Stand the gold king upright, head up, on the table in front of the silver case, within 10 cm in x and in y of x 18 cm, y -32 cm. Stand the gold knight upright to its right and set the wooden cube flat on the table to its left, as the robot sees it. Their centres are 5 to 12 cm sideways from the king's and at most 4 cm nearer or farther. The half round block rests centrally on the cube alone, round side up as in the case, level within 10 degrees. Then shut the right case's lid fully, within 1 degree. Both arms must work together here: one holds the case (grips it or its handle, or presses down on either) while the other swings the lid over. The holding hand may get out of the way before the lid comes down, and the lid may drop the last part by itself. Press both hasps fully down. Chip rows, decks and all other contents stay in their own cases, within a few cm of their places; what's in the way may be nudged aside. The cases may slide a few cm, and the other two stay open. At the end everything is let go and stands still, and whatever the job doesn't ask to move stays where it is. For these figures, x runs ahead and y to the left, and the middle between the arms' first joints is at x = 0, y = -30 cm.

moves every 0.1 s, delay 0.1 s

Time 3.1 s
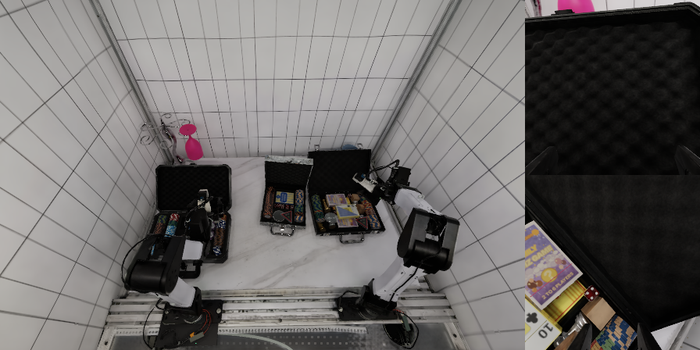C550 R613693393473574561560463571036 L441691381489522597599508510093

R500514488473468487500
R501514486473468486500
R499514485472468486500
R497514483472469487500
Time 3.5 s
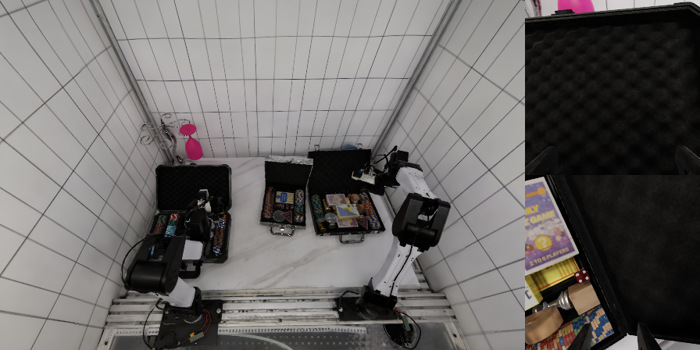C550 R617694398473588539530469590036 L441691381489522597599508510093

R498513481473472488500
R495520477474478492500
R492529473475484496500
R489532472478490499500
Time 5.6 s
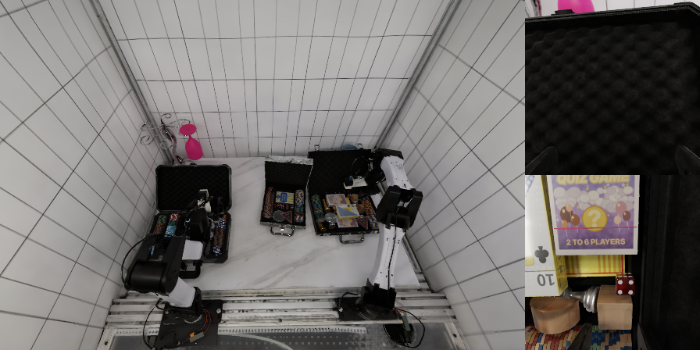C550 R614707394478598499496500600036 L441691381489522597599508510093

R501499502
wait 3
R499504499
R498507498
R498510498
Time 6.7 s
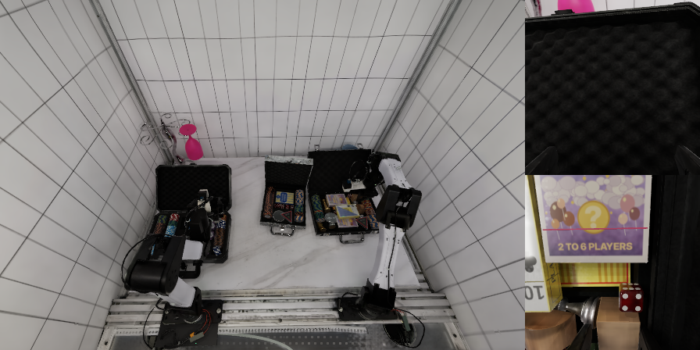C550 R614712394478597497496502600036 L441691381489522597599508510093

R499497503503500499500
R499497503503500499500
R499497503503500499500
R499497502503500499495
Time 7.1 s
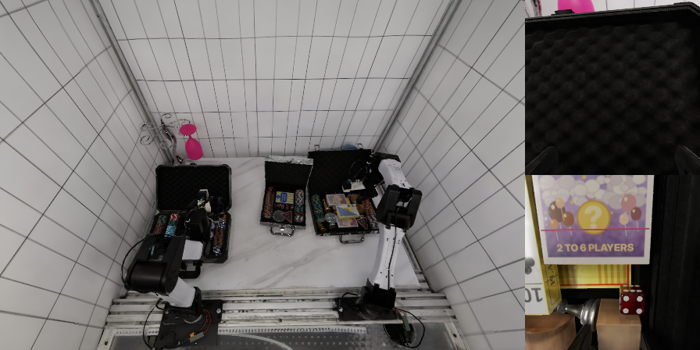C550 R614712394478597497496502600036 L441691381489522597599508510093

R499497502503500499495
R499497503503500499492
R499498503502500499492
R499498502501500500492
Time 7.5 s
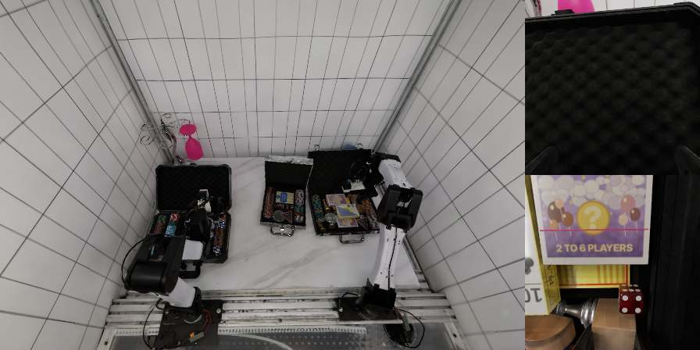C550 R614712394479598499495500600030 L441691381489522597599508510093

R499498500500500500492
R499498500500500500495
R499498500500500501495
R499498500500500501506
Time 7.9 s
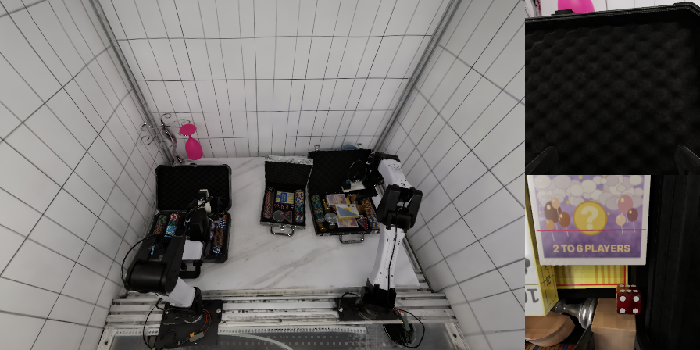C550 R614712394479598500495499600029 L441691381489522597599508510093

hold
hold
hold
hold
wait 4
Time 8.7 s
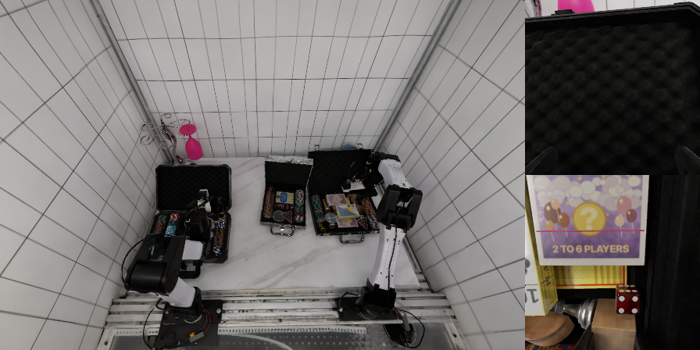C550 R613712394479598500495499600029 L441691381489522597599508510093

hold
R500501498
R501501498
hold
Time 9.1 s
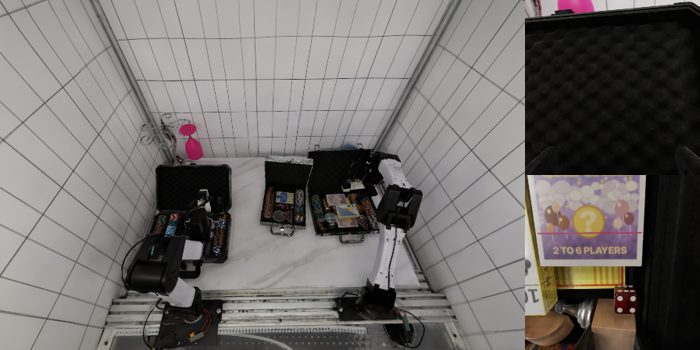C550 R613711394478598500495499600029 L441691381489522597599508510093

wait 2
R502493500
R503485500
R506473501501500499500
R507469499501500499500
R500467493500500499500
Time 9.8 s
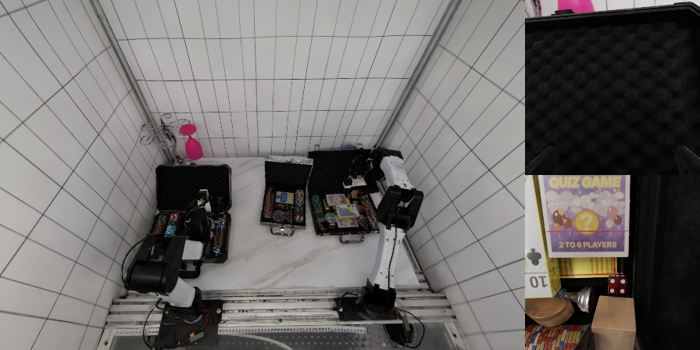C550 R614706396479598503495496600029 L441691381489522597599508510093

R494467487500500499500
R471476475499501498500
R451478467500502497500
R431485463501502496500
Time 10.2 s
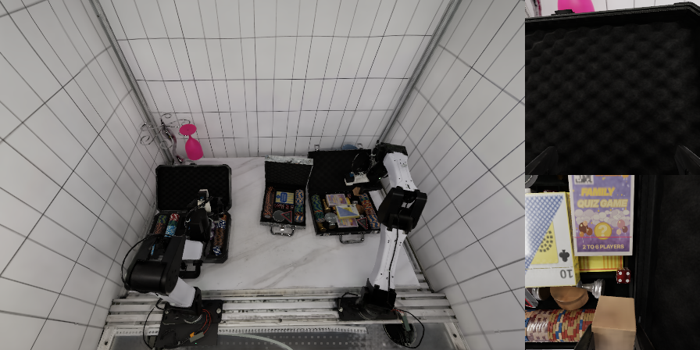C550 R610696391479598502495497600029 L441691381489522597599508510093

R425491471504503495500
R428499475504505494500
R432503476504508494500
R433504476504509494500
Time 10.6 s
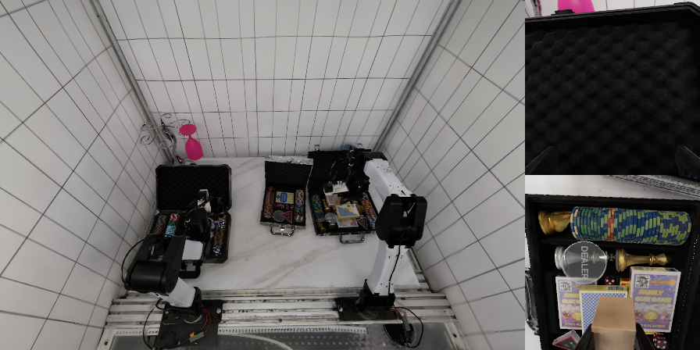C550 R583692376481598499491500600029 L441691381489522597599508510093

R432502474504509494500
R431501474504510495500
R430501473504510495500
R430502472503511495500
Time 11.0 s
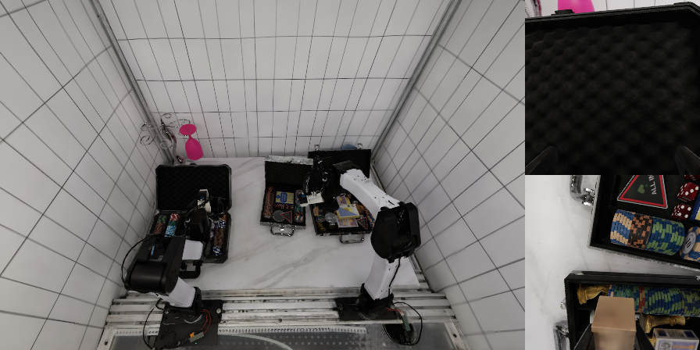C550 R561692366485599499491500600029 L441691381489522597599508510093

R430502472503511495500
R430502472503512496500
R429501473503512496500
R426502476503511496500
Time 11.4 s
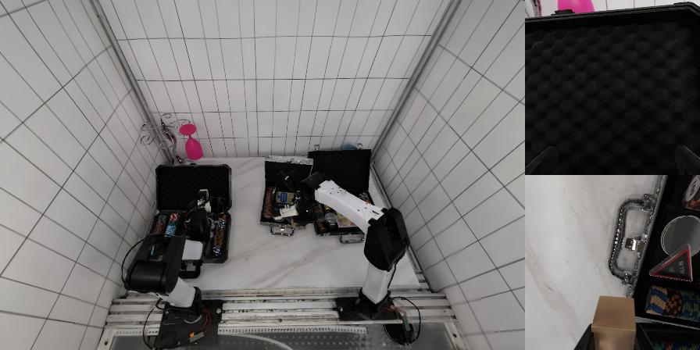C550 R533692350489599499493500600029 L441691381489522597599508510093

R426506474502511495500
R431510474501511495500
R436512474501511494500
R451522481501510495500
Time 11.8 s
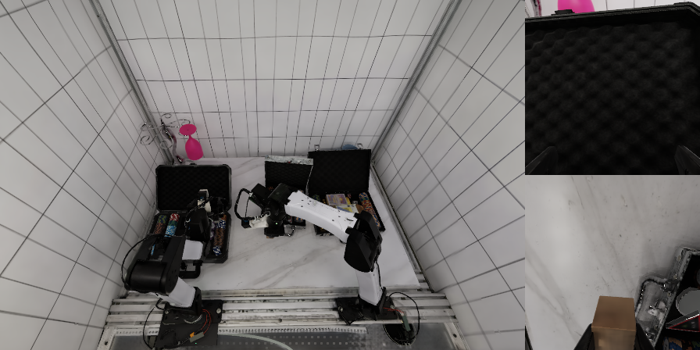C550 R507691339491600500496500600029 L441691381489522597599508510093

R462530487501509495500
R482543496501508496500
R490549504502506497500
R495547509503505499500
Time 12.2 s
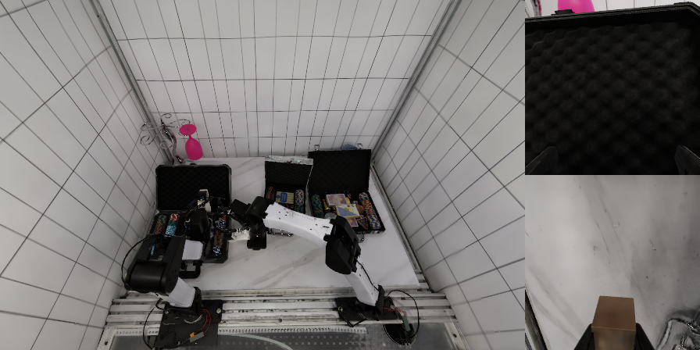C550 R495699331496600498500502600029 L441691381489522597599508510093

R495544510504503500500
R494537511504503501500
R493532511504502501500
R494524511504502501500
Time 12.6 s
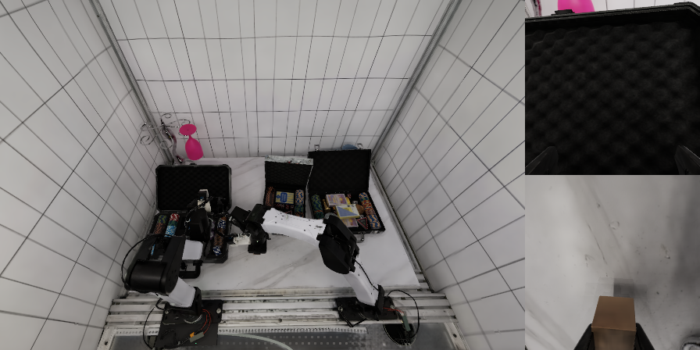C550 R496708331497600497503503600029 L441691381489522597599508510093

R495519510504502501500
R498516508504502500500
R499514508503501499500
R500513507503501499500
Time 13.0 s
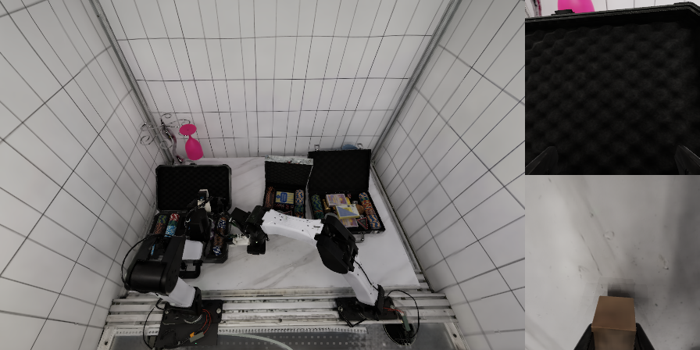C550 R495711332496600498503502600029 L441691381489522597599508510093

R500512508503501499500
R500511506
R500509504
R500505502
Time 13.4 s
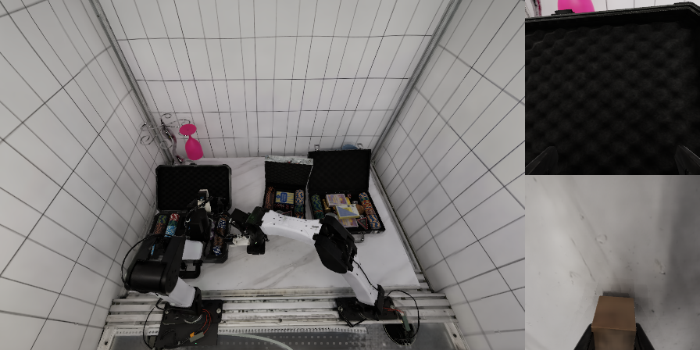C550 R494713333496600500503500600029 L441691381489522597599508510093

R500503501
R500503501
R500503501
R500503500
R500503500
R500503500
R500502500
R500502500
R500502500
R500502500
R500502500500500500523
R500502500500500500523
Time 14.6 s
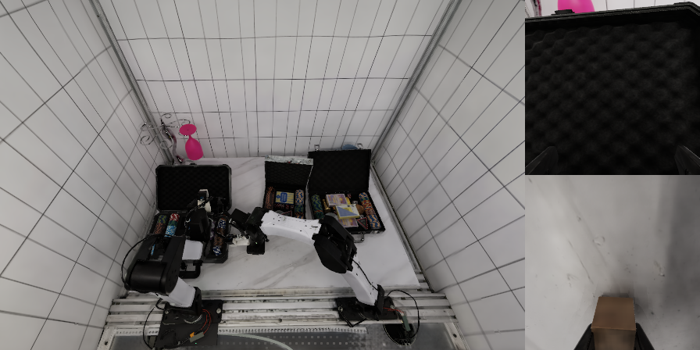C550 R494714333496600501504499600032 L441691381489522597599508510093

R501499499499500500515
R500490499
R499488500
R499488500
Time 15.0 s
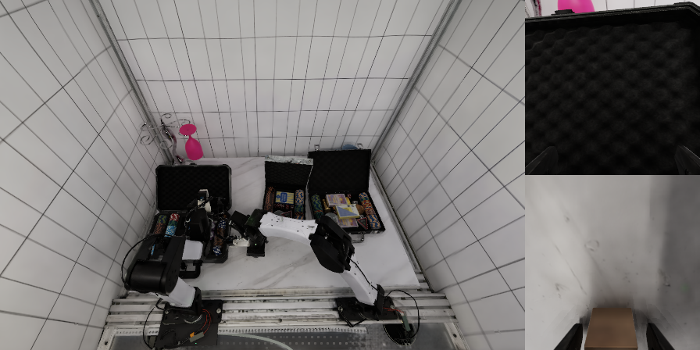C550 R495717334498600501504499600051 L441691381489522597599508510093

R499477500
R498466500500500503500
R498445501501500508500
R499429501501500512500
R515430505501500512500
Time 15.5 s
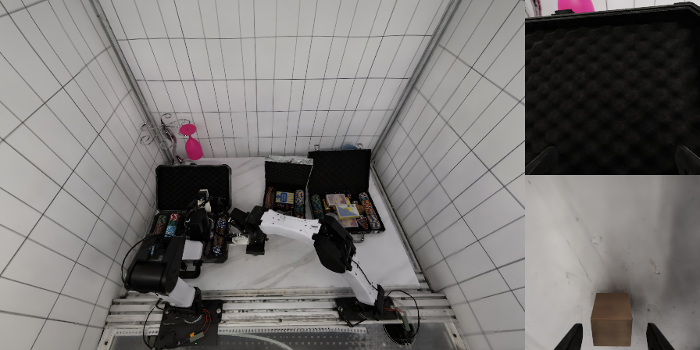C550 R494710334495600501504499600051 L441691381489522597599508510093

R528438510501500511500
R552464516501499506500
R571488519500499502500
R579503522501498500500
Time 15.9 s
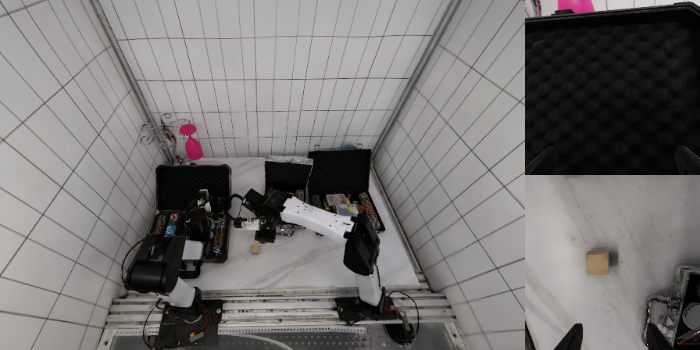C550 R505691339485599504508497600051 L441691381489522597599508510093

R576504526502496501500
R570501528504495504500
R568499529505494505500
R570501528505493504500
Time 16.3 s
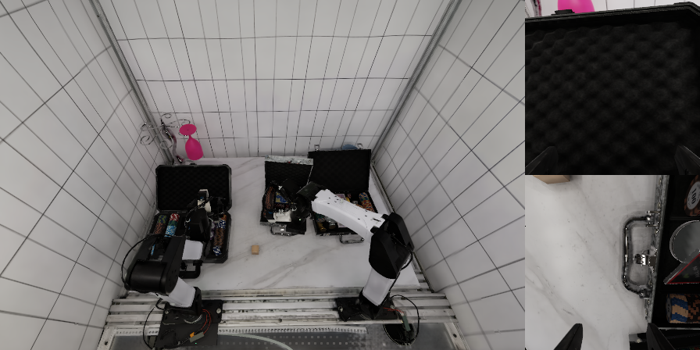C550 R530693346488599503512498599051 L441691381489522597599508510093

R570501528505492504500
R570502527505492503500
R570503526505491503500
R570503526505491503500
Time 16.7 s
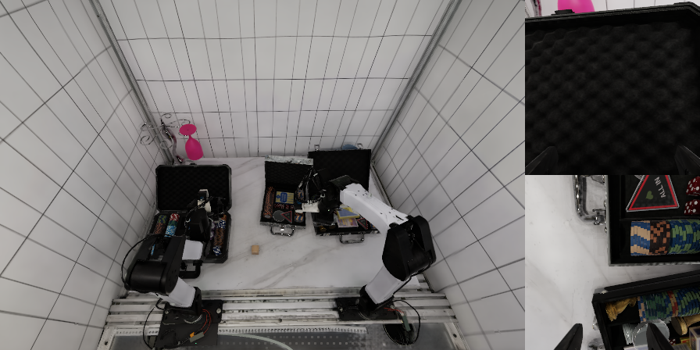C550 R556694356487599506514495599051 L441691381489522597599508510093

R570503526505491502500
R570505526504491502500
R569506528504491502500
R569506531504491502500
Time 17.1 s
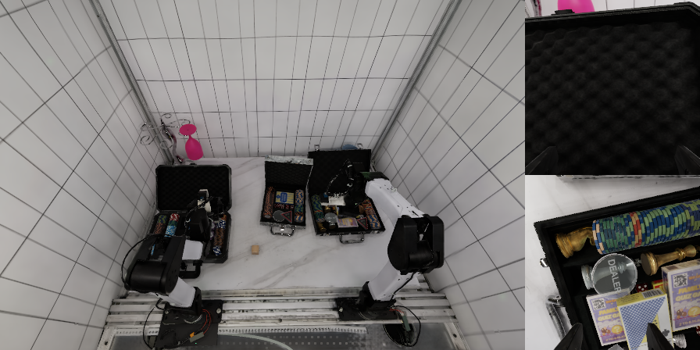C550 R582695365486598511515491598051 L441691381489522597599508510093

R569505530504491502500
R560507526503491502500
R552510521502492503500
R528524512500492503500
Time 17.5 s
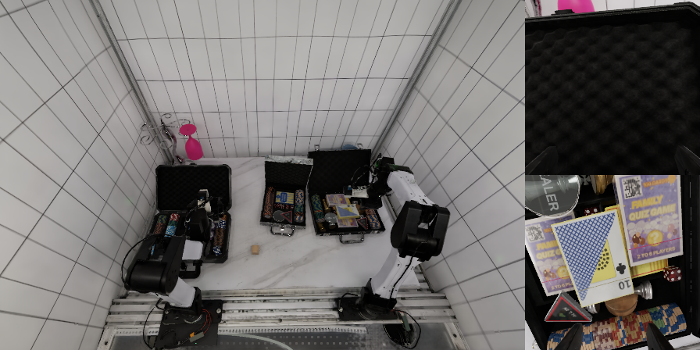C550 R610697377486598516514486598051 L441691381489522597599508510093

R511535506499493503500
R497537502499494503500
R491535501500496503500
R492524502500497502500
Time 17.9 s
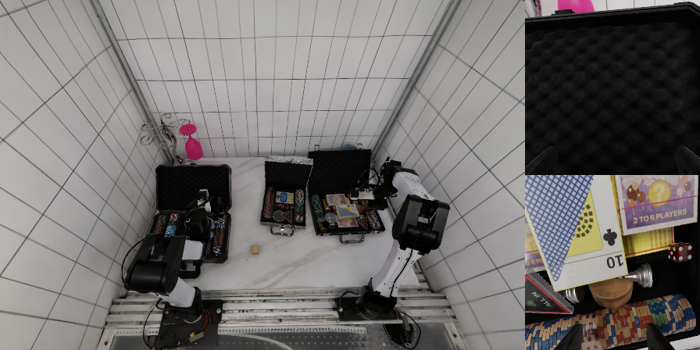C550 R617705378485598515511487598051 L441691381489522597599508510093

R493515504501497502500
R493509504501497502500
R493508502500497502500
R492509500499498503500
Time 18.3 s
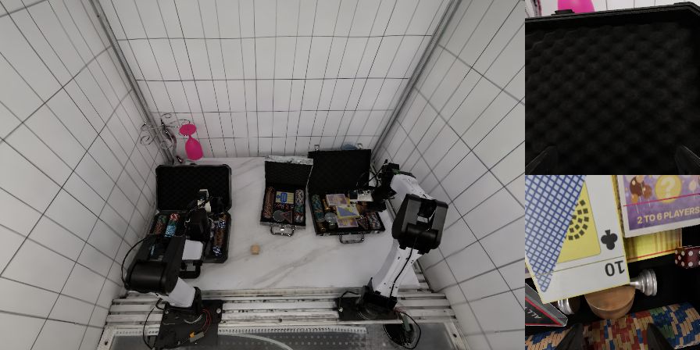C550 R617708379486598516511485598051 L441691381489522597599508510093

R492509499498498503500
R492508498498498503500
R495506498
R497502498
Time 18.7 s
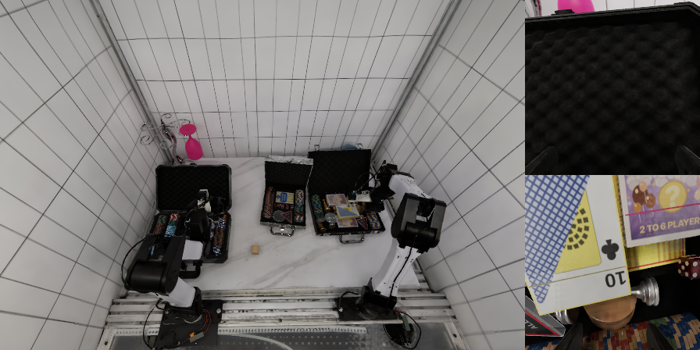C550 R616710379483597515509486599051 L441691381489522597599508510093

hold
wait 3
R500503500500499499500
R499506500
R499508501500498499500
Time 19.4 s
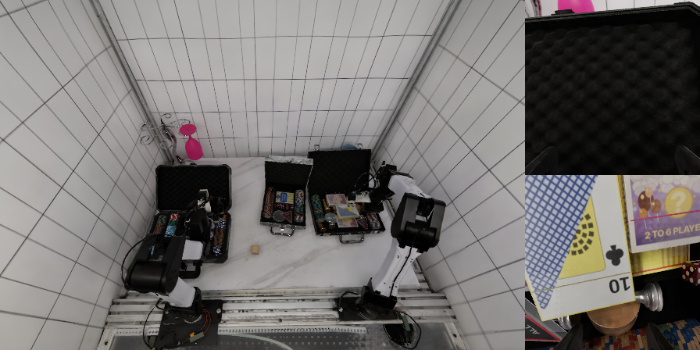C550 R615710379482597515508486599051 L441691381489522597599508510093

R499509502500497499500
R500509502
R500509502
R500506501
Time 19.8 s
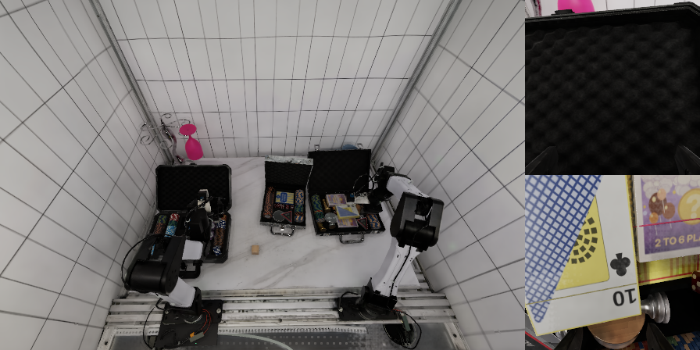C550 R614712379482597514506487599051 L441691381489522597599508510093

R501504502
R501502501
R501501501
R501501501500500499495
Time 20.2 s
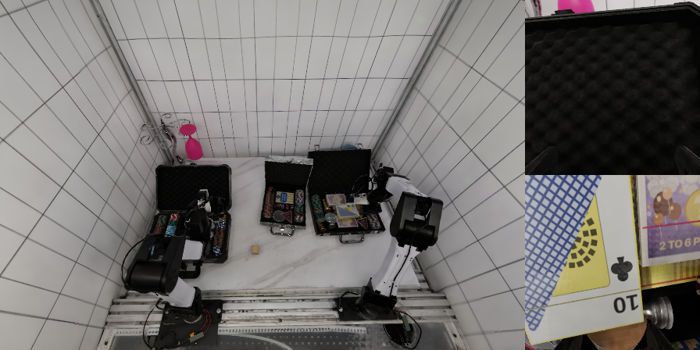C550 R614714379482597514506486599051 L441691381489522597599508510093

R501501501500500499495
R501501501500500499494
R501501500500500499494
R501501500500500499494
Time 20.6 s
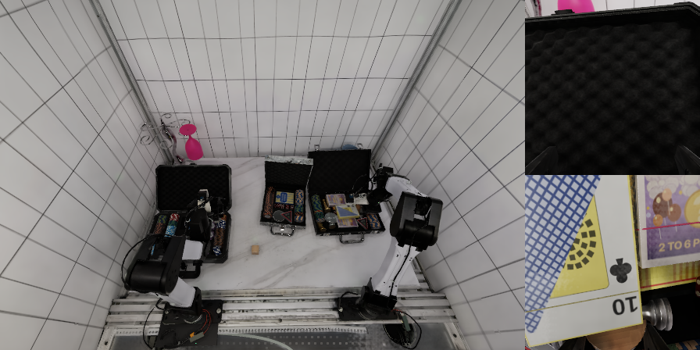C550 R614714379482597515506486599045 L441691381489522597599508510093

R501500500500500499494
R502500500500500499495
R501500500500500499495
R502500500500500499507
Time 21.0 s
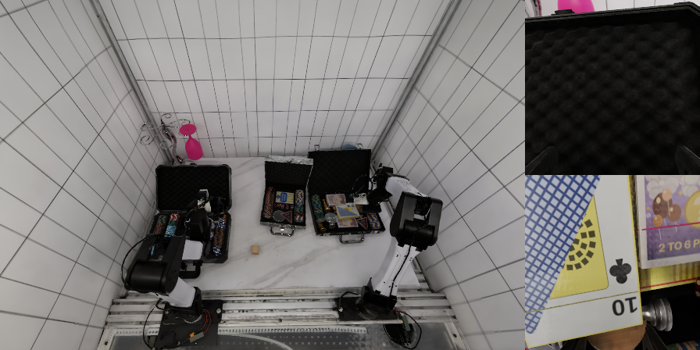C550 R614714380482597515505486599044 L441691381489522597599508510093

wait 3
R502492499
R503485498
R502472499
R502460499
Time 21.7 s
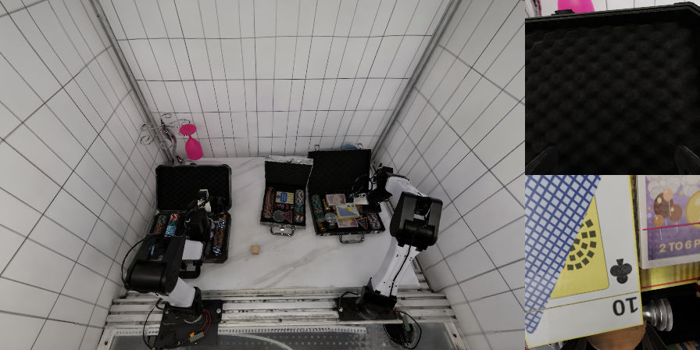C550 R614714379483597514505487599044 L441691381489522597599508510093

R497444499
R491435497
R467441486502497498500
R446451477502494496500
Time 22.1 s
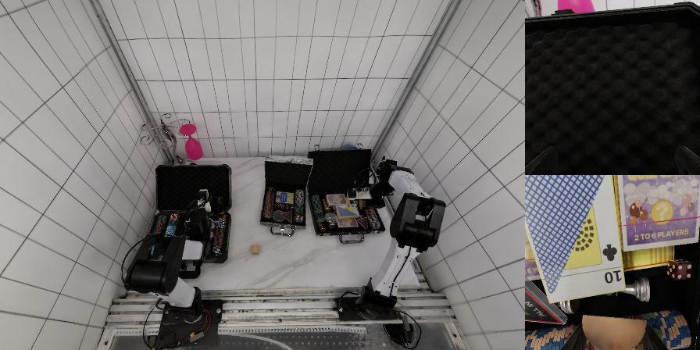C550 R615705380484598513505487599044 L441691381489522597599508510093

R427468467502493495500
R421481463501493494500
R424488465503495493500
R427488472505497493500
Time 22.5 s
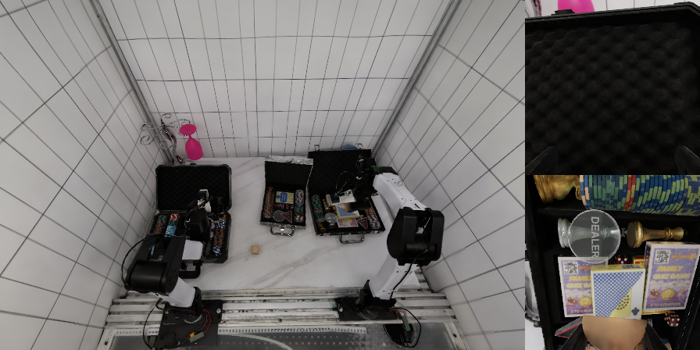C550 R590695370489599512489487598044 L441691381489522597599508510093

R428487475507498493500
R429487477508499493500
R428488476508499493500
R429489475507499493500
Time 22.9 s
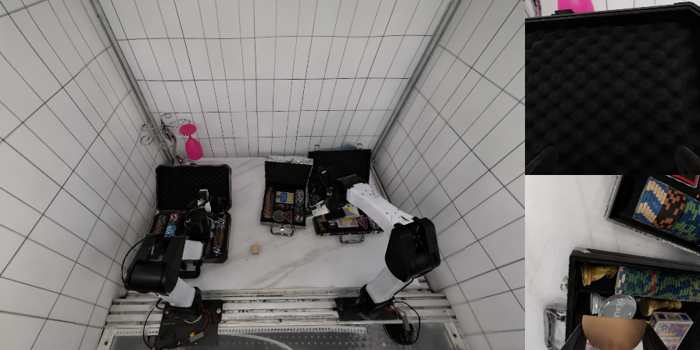C550 R566694361495599514476486596044 L441691381489522597599508510093

R429488475507500494500
R428488477507500494500
R427489478506500494500
R428490476505500493500
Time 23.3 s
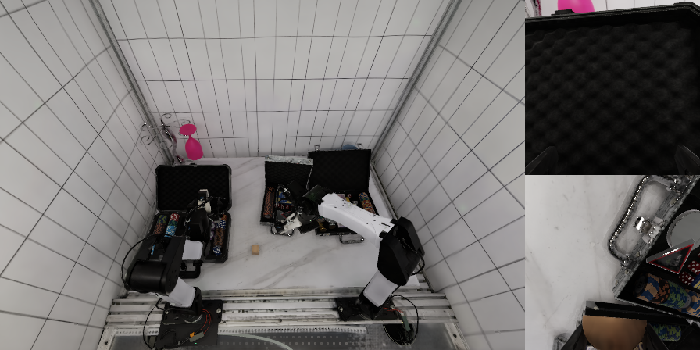C550 R537693349502598520463482591044 L441691381489522597599508510093

R429490475504499493500
R430490474504499492500
R435492474503499492500
R442494474502499491500
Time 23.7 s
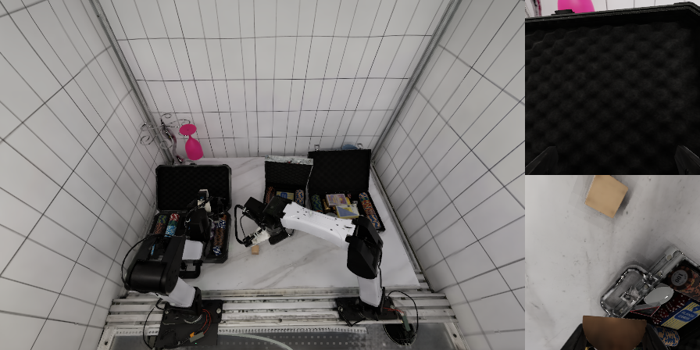C550 R509693340507597525453481586044 L441691381489522597599508510093

R461503479499500490500
R478510485496500488500
R499515491494502488500
R509516496493502489500
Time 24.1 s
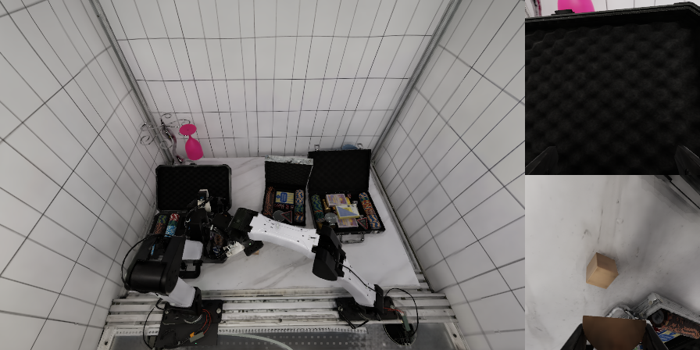C550 R491696333512596525447485584044 L441691381489522597599508510093

R513508497494503492500
R509499498496503496500
R505494500498502499500
R504492501498502500500
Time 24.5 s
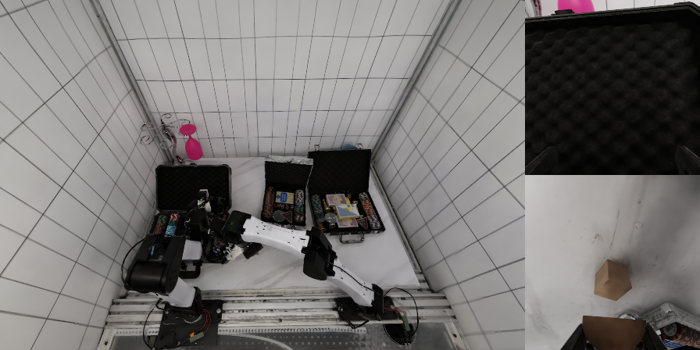C550 R492701332521595522446492584044 L441691381489522597599508510093

R504493501498502500500
R504493501498502501500
R504496501
R503498500
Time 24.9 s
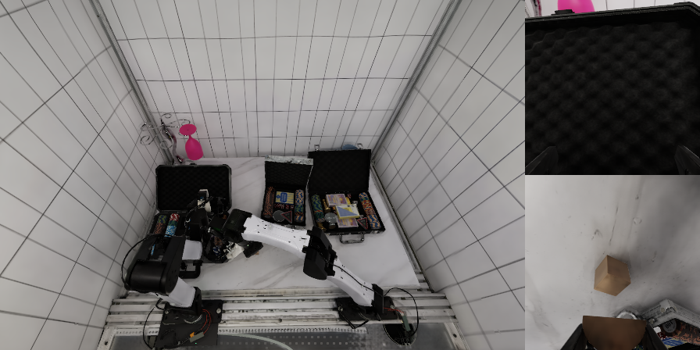C550 R493700333521595521447492585044 L441691381489522597599508510093

R502498498
R501498498
R500498499
R500498499
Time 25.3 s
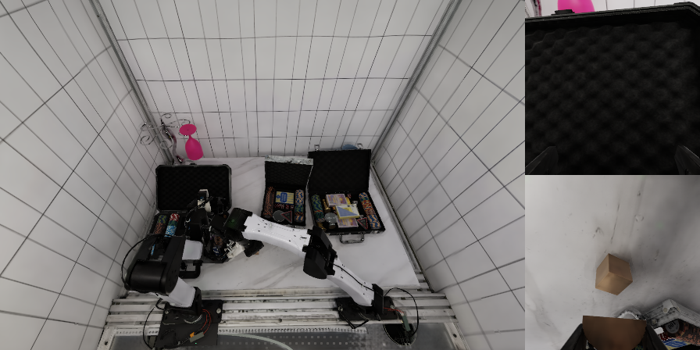C550 R493700333521596520448494585044 L441691381489522597599508510093

R500498499
R500498499
R500497500
R500497500
R499497500
R500497500
R499499500500495499500
R499501499500490498500
R499503499500483496500
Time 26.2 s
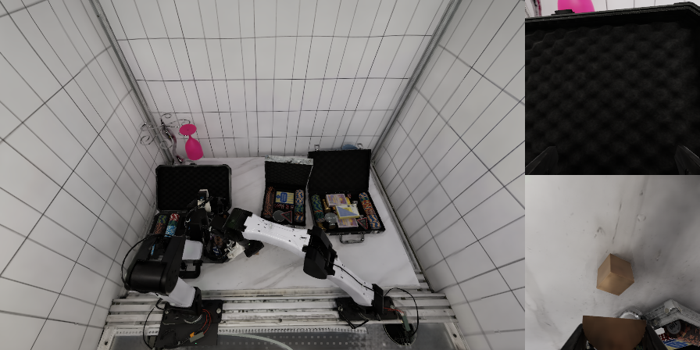C550 R494700333521596520448494585044 L441691381489522597599508510093

R499505500500479495500
R496507501500480496500
R494509502501482498500
R493513503502487500500
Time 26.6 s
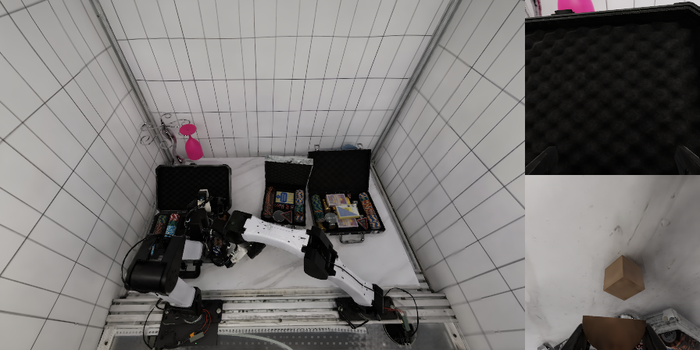C550 R495703332524595520435500576044 L441691381489522597599508510093

R494516503502491500500
R492515504503494502500
R491514504503496503500
R492509503503497502500
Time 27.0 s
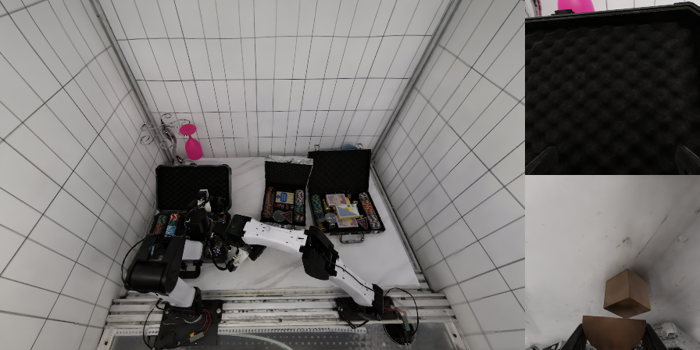C550 R495708332524595521430502572044 L441691381489522597599508510093

R492503503503497502500
R492500503502497502500
R492501502502497502500
R493500502502497502500
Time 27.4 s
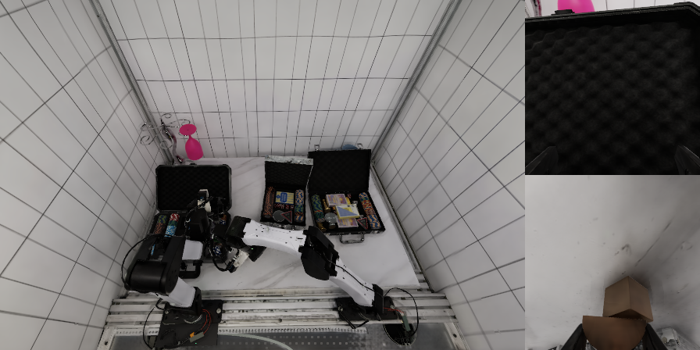C550 R495709332524595522430501572044 L441691381489522597599508510093

R493500502502497502500
R493501502502498502500
R495501501
R497501501
